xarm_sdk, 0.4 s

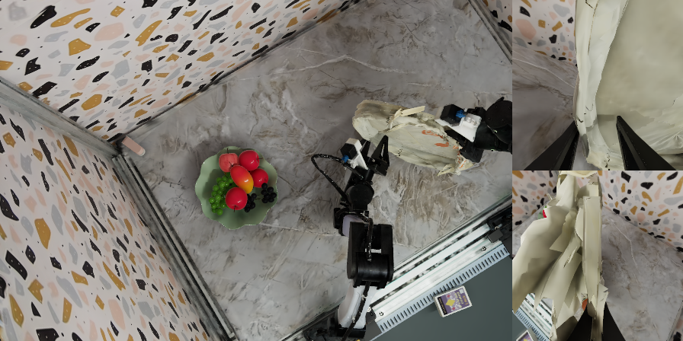R 318 -89 352, 51 38 -77, 60 -80 0, 4. L 388 -30 109, 60 -80 5, -61 -42 68, 47. Camera 335 385 1430, 11 -7 -99, -50 -86 0
right.set_servo_cartesian([318.2, -88.9, 351.9, 179.9, -39.7, 37.2])
right.set_gripper_position(34)
left.set_servo_cartesian([388.5, -29.6, 109.0, 85.9, -47.2, 40.2])
left.set_gripper_position(439)

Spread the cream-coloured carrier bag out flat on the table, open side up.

right.set_gripper_position(0)
left.set_servo_cartesian([389.8, -29.1, 100.8, 88.3, -47.2, 38.9])
left.set_gripper_position(316)
